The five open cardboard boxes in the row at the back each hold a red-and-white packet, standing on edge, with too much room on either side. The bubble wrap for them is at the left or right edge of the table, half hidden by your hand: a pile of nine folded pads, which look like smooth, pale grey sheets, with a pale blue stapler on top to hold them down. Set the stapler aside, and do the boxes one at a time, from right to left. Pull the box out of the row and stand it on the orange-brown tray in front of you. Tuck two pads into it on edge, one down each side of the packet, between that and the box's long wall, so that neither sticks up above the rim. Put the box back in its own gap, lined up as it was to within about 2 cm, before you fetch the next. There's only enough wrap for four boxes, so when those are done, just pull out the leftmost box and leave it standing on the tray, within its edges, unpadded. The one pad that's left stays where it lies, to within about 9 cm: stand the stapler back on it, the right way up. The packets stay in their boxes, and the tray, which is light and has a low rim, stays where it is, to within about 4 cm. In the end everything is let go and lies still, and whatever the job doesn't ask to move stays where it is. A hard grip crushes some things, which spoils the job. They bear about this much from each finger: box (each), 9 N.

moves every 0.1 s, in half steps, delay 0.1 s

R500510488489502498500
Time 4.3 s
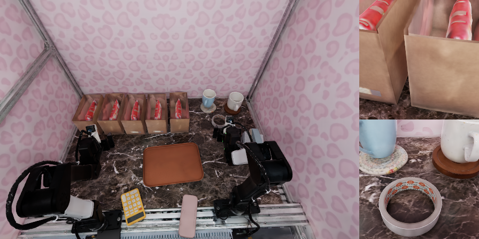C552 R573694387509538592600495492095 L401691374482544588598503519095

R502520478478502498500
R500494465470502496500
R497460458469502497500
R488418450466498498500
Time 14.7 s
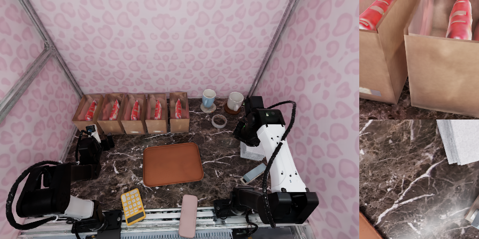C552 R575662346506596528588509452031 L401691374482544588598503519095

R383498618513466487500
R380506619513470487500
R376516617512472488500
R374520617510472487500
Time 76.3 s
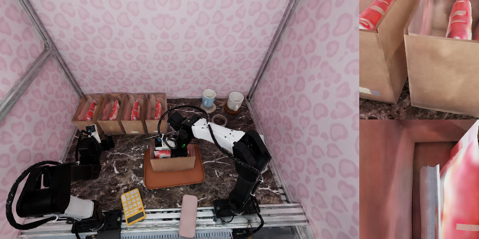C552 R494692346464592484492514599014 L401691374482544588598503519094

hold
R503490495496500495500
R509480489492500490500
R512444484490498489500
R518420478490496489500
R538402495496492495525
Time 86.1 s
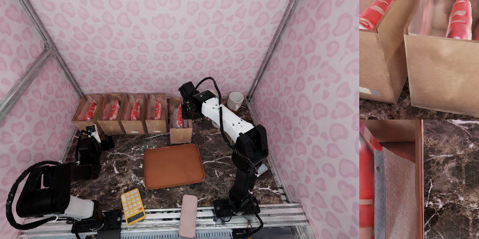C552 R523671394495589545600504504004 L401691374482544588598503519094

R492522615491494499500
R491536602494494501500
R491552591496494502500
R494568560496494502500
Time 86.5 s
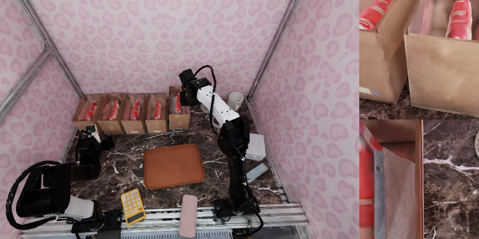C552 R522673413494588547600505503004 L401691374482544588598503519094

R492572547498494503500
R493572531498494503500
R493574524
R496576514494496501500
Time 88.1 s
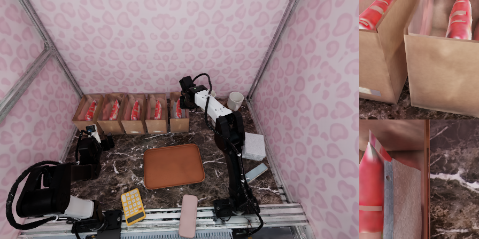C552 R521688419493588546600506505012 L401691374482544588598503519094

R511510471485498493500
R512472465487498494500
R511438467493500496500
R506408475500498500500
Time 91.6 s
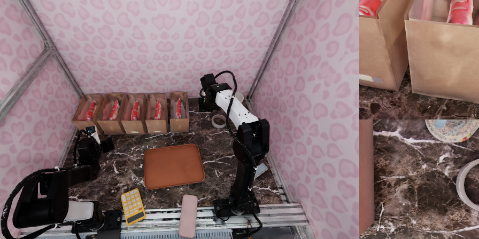C552 R547675401500592539600499502000 L402690371482551584598504518094

R637510439504526467500 L511410444471490498500
R643514436503526464500 L548422468461490499460
R645520437501526463500 L582448492449494499460
R642526437500524462500 L613494511436500498460
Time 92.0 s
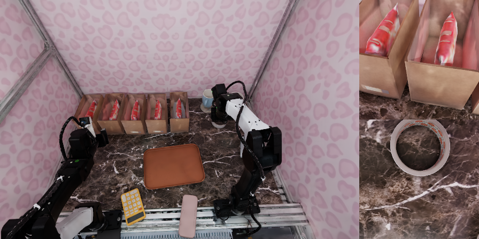C552 R570680386523592532597481486000 L411666369484555582599504516055

R640528436497524463500 L614518516431500497475
R626524441497520467500 L613528511427500500485
R611522446499518471500 L612518508429500501500
R578514461499512478500 L611508510432500500500
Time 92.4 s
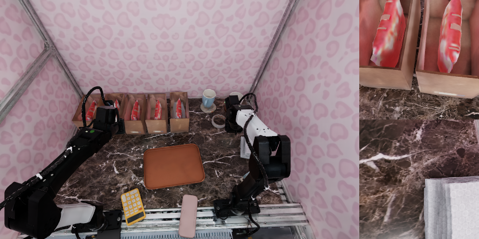C552 R590687373541589522590465475000 L436665378492578562600505506030

R552506473499508486500 L610508509432500500500
R526496492502502492500 L599506511441502501500
R514494497503500495500 L591504512448504501500
R507492500 L565502512467502501500
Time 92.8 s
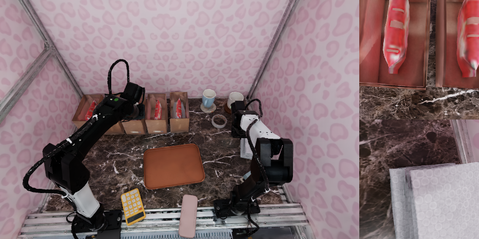C552 R596689369545587519588461473000 L454662388496589546600503502030

R507492500 L548498518482500498500
R507492500 L517506499487498502500
R507492500 L502510489489498503500
R506492499 L494516482488498504500
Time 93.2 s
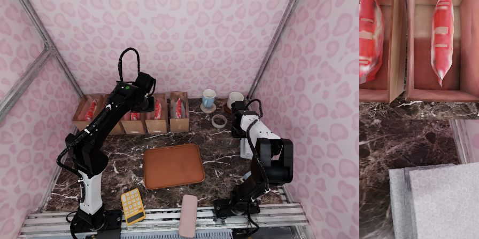C552 R596689369545587520588461473000 L463660393499591542600501500030

R506492499 L495514485490498505500
R504496500 L497512489491498504500
L499512490493500503500
L498514492493500503500
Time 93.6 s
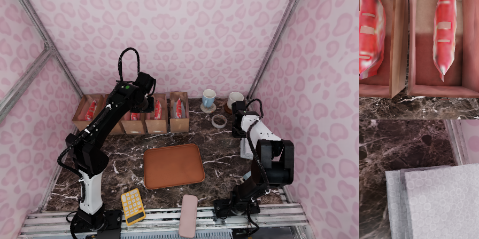C552 R596687369546586521587460472000 L463660392498592540600502500030

L498512492
L499510494
L499508497
L500506500
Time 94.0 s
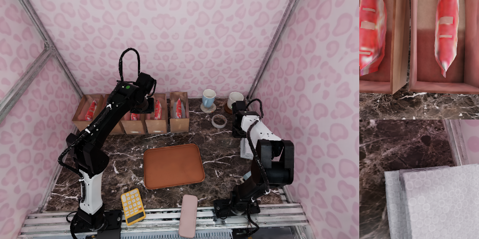C552 R597687369546586521587460472000 L463662391497593537600503500030

hold
hold
hold
hold
R506502501501496503500 L501502514503502499489
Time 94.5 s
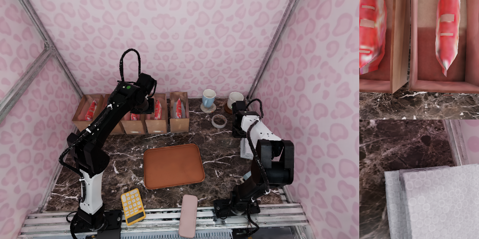C552 R597687369546586521587460472000 L463662391497593537600503500030

R513502501501490506500 L502506527503506499489
R539504491504486509500 L496522556503508499495
R556504481508482514500 L494530583506510499500
R587502466509484515500 L483536612511508497500
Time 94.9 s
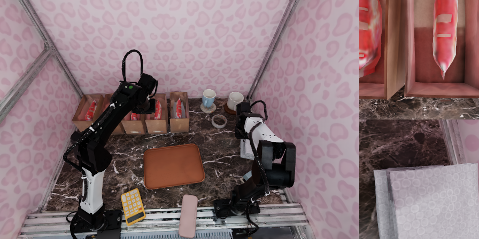C552 R602689366545587521588461473000 L464665394498593535600503498020

R604502461512484515500 L477536629514508497500
R606510465512488512500 L485536615517506496500
R599518469512490507500 L492536596517506496500
R558532489509492505500 L495532553510504499500
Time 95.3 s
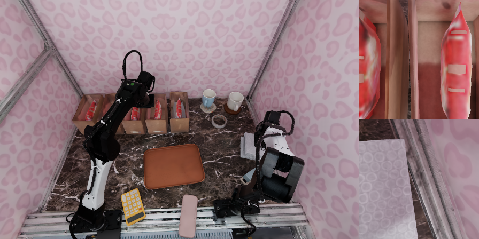C552 R625691353541589522589467468000 L460677413499593538600503497020

R527544502508494502500 L499522537508504498500
R498548511504492505500 L496506521508502498500
R489548507499494509500 L493504512504502500500
R489528510500494507500 L490498508
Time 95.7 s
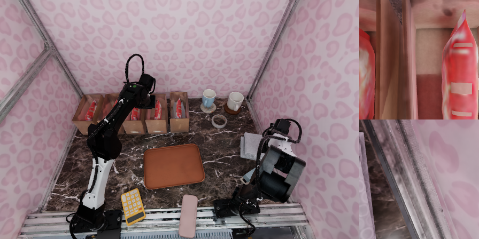C552 R628698351540589522589468468000 L461682415499593538600503496020

R492514514501494506500 L491484511506500499500
R493510515502494504500 L493482512506500499500
R493510512502496504500 L493484512506500499500
R493510512502496504500 L493484512506500499500
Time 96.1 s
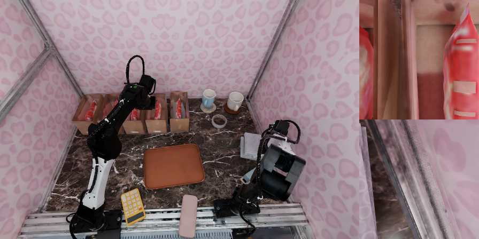C552 R628698351540589522589468469000 L461682415499593538600503496020

R491510511501496506500 L491488511
R492508509501496506500 L492488509
R496506507 L495492509
R497500505
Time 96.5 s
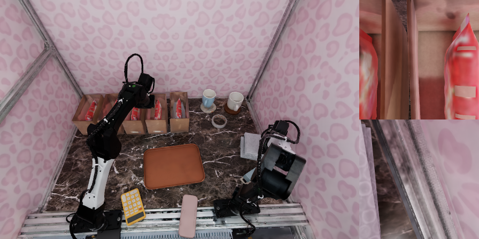C552 R627700352538590522590469469000 L460680416499592540600502496020

R501498503
L503504499
hold
hold
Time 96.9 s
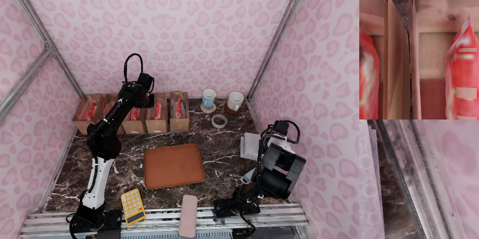C552 R627700352537590523591470470000 L459680416499592540600503496020

hold
R493494515502496497500 L503508507503500499500
R486492527505492496500 L503514514507498497500
R473490540508486495500 L504528517506498499500
R465488549508482495500 L502532515
R463490545508482495500 L502526515507498497500
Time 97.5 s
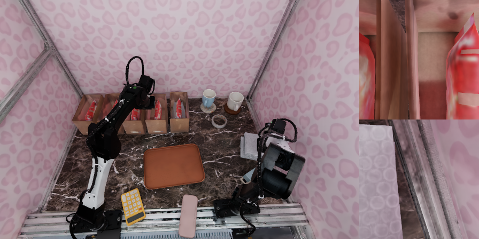C552 R624699356537589527592470474000 L460684417499592540600503496020

R460490541507482497500 L501532514
R465494530504486498500 L498534508503500499500
R465498523500488500500 L498520508503500499500
R477488502496496500500 L499506509504500498486
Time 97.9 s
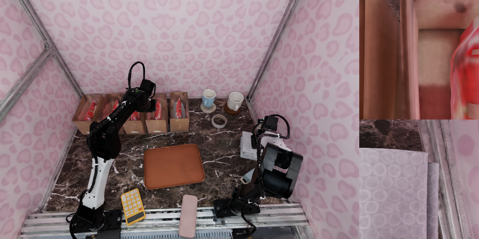C552 R618699362535588532594469483000 L460691418499592539600503496020

R490478486493504500500 L500504507502500497486
R484454481489516495500 L507502504502500489494
R472432480490524489500 L513500501501502484500
R434432497494524482500 L507502497499500483500
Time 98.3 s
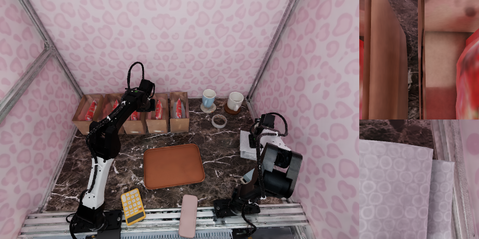C552 R614697363534589529594469485000 L459691420500591541600501496004

R412446502496524479500 L502502489496500483500
R418470503495518485500 L496494479492498490500
R442480502496514491500 L493486470488498497500
R480490497497514493500 L493460465489498503500
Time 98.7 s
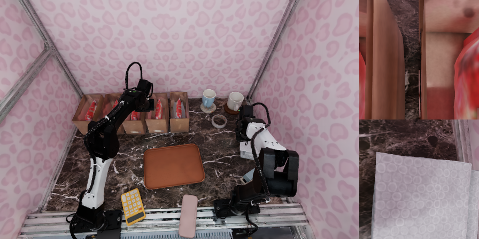C552 R597688368541587528591462485000 L459691420504591540600498496004

R498492496499510494500 L493430463491496504500
R503492495499506494500 L501400468503496499500
R505490496500506496500 L511378474517496496500
R505492496500504496500 L510390445520494494500
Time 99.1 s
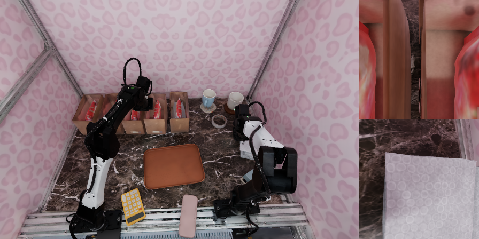C552 R596689367542587526591462482000 L457686415501594534600500496004

R505492496500504496500 L513386414526494492500
R505492496500504496500 L511392382524494491500
R505492496500504496500 L512394381528494489500
R504492498 L510412389528492489500
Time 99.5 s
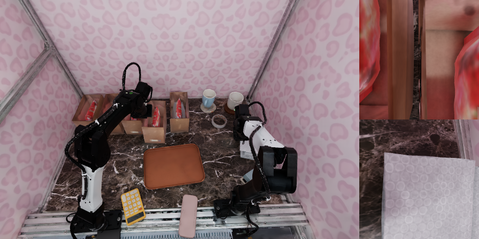C552 R597688367543587526590461482000 L458681394500595532600501495004

R503492499 L503434384524490491500
R503494499 L500446382520490494500
R502496501 L499452380519488493500
L500450390519490493500
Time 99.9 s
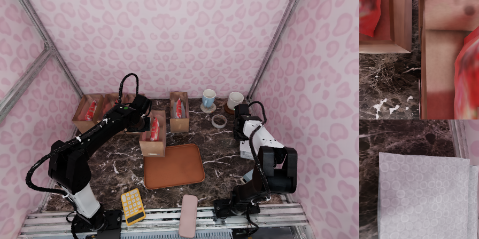C552 R597688367544586525589460481000 L458679371499595532600502495004

L501450400520490491500
L502454428517492492500
L500462451516494493500
L495470478513494494500
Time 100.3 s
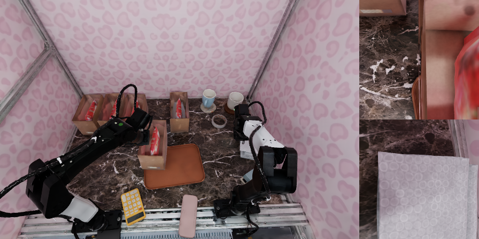C552 R597688367544586525589460481000 L460676357502594535600500494004

L491474492512492496500
L493472500513492494500
L494470501513494494500
L494470501513494494500
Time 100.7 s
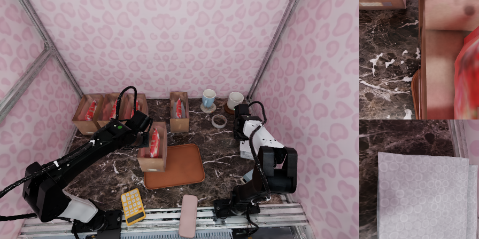C552 R597688367544586525589460481000 L460676355501594535600501495004

L494470501513494494500
L498472503513494494500
L500480504509496496500
L503492507506498499500
